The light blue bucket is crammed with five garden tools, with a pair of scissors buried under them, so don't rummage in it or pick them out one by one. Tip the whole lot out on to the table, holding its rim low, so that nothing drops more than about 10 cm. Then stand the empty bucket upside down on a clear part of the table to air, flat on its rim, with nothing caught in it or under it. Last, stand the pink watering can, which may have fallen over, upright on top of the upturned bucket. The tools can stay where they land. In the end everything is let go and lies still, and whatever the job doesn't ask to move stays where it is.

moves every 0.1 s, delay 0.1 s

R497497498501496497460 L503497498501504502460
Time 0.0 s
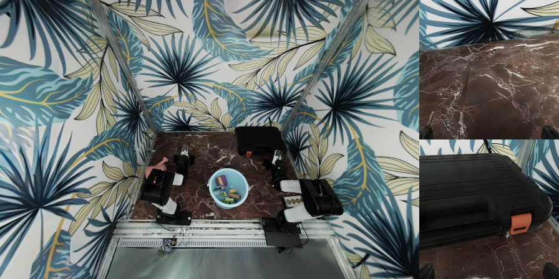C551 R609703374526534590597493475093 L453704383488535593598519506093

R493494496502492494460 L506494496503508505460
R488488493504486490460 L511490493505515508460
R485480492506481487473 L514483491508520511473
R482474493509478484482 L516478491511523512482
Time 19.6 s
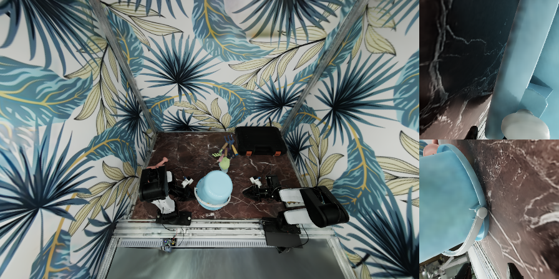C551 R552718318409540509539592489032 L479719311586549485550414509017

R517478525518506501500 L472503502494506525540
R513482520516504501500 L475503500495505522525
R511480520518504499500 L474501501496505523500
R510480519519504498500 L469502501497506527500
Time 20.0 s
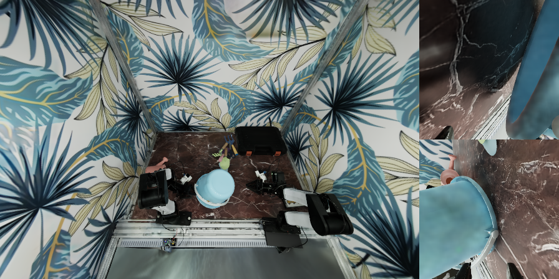C551 R557711328410537523537593497032 L475717313577561482563422506060

R510475525523507496500 L463502503499508532500
R511472531525509495500 L457504503499508537500
R513471533524511495500 L451507502499508541500
R515470534524512495500 L446510502499508545500
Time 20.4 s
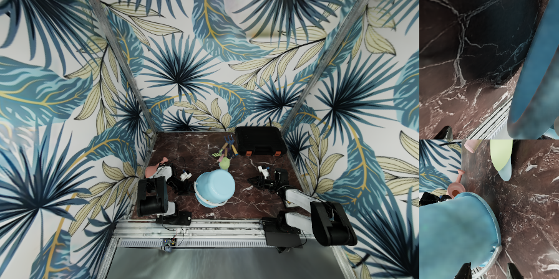C551 R559704335413535536540591509032 L472712316568571480572431499060

R517473531521511495500 L439512501500508549500
R517477527519510495500 L433515502500509553500
R513485518514507496500 L425517503501509557500
R509491510511503497500 L427521501500507553500
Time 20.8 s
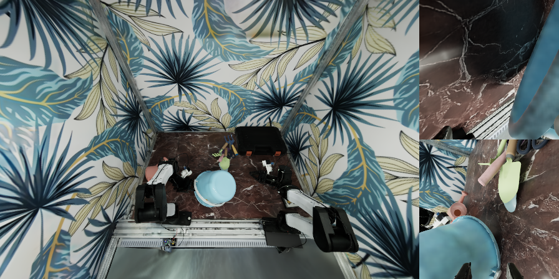C551 R562698342418532548544589515032 L471709317559578480579439493061

R506494505509501497500 L427524500499506551500
R505495504509501497500 L427524500500506550500
R504495503509500497500 L427525500500506550500
R504495503509500497500 L427525500500507549500
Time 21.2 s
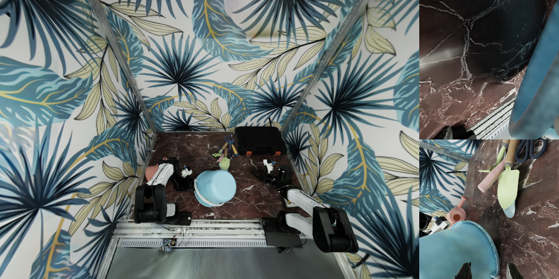C551 R563697343420532550544588515032 L471708317557579479580441494061

R504496502508500497500 L427525500500507549500
R502498500506499498500 L428524500500507549500
R501501499504499499500 L428524500500507549500
R500503498 L428524500500507549500
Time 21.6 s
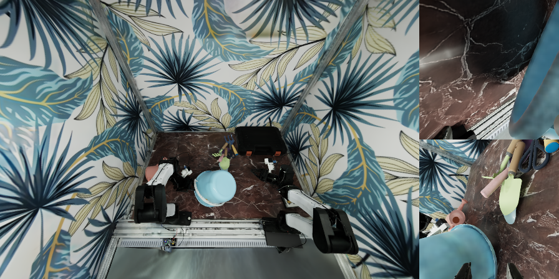C551 R565695345420529553546586522032 L471708317557579479580441494061

R499504497 L428524500500507549500
R499504497 L428524500500507549500
R499503497 L428524500500507549500
R499503498 L428524500500507549500
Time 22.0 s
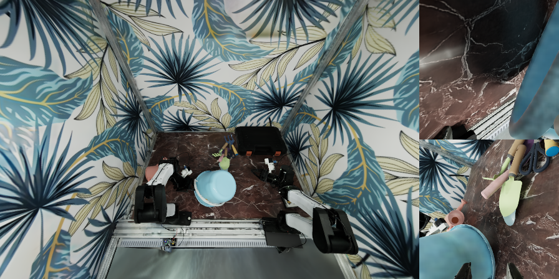C551 R565695345421529554547585523032 L471708318557580479581441494061

R500500500500500500500 L500500500500500500500
R500500500
L498501500
L494503499499500504500
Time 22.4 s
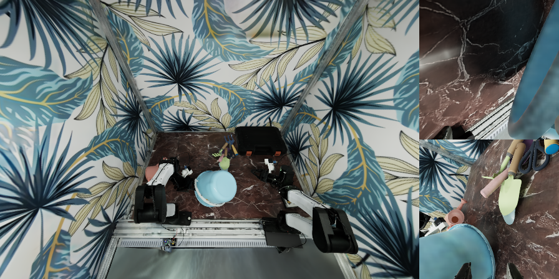C551 R565696344420529553546586523032 L472708318558579479579439493061

L493504500499499504500
L492504500499499505500
L492504499499499505500
R493495500498499500475 L497503502502499497494
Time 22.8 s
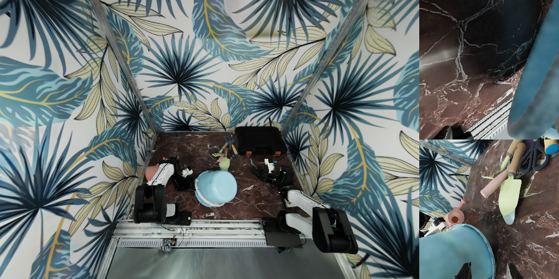C551 R565696344420529553546585523032 L473707318559578479579439493061

R486492501496497499475 L501501504504498490494
R475485501492496498488 L502505505505497486488
R467478502489496498500 L502507507506496484491
R475482502490499498500 L502504509506496486495
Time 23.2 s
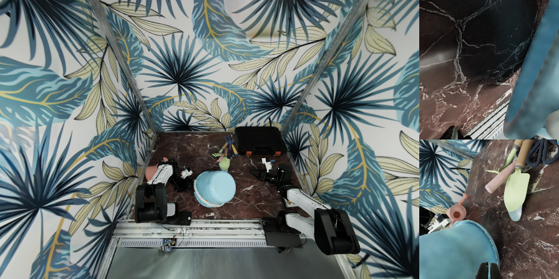C551 R557692344417531547546585525004 L472710317565573481574433494048

R476485500487502497500 L503506512507495486491
R476486498484503495500 L504509514508493484491
R478486498486502496500 L505507515507493486495
R479481497487504495500 L506509517508492485491
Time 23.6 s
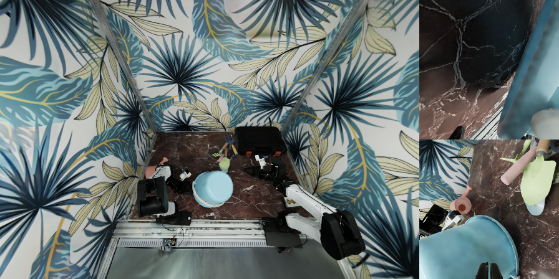C551 R549687343416537541547586520004 L472713316573567483567426497040

R479483493485505493500 L508510519509491485491
R481486493487505494500 L506509518508491487495
R481483491487506493500 L509510520508490486491
R481486488485507491500 L512511521509489485491
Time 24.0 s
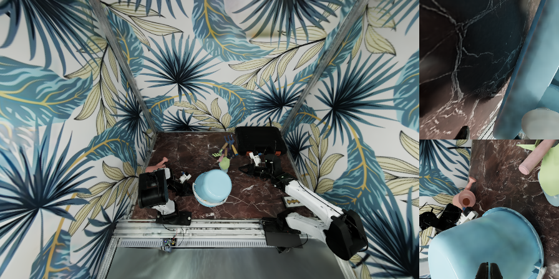C551 R541680341418544536551585513004 L475717316581557487558419502030

R486488490487506492500 L510508520508490488495
R486490489487507490500 L512508519507491488493
R489498487486509488500 L513507519507492489493
R489500486487507489500 L511507517506493490500
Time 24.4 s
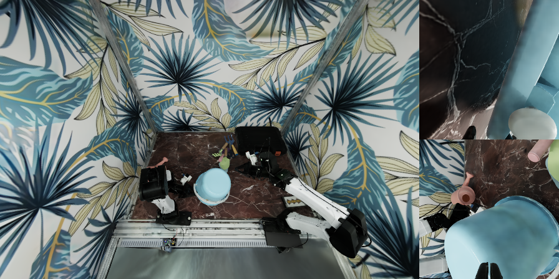C551 R534674336421552533557582505004 L478721317587548494548413506019

R492500487489507490500 L510506513505494492500
R496503490490508490500 L508504510504496494500
R495503489491507490500 L508504506503497495500
R496501490493506491500 L507504505502498496500
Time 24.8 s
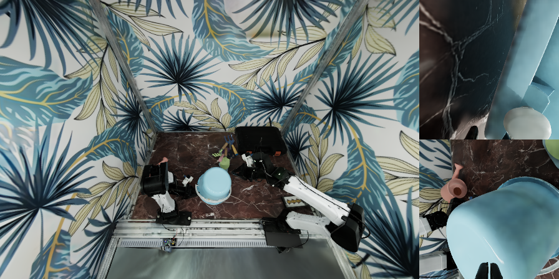C551 R529674330427562528564577496004 L482723317591542497542409508017

R499500495495506493500 L505503504502498496500
R500500496496506494500 L503502503502499497500
R499501496496505494500 L502501502
R498500495496505494500 L503501500502501499500
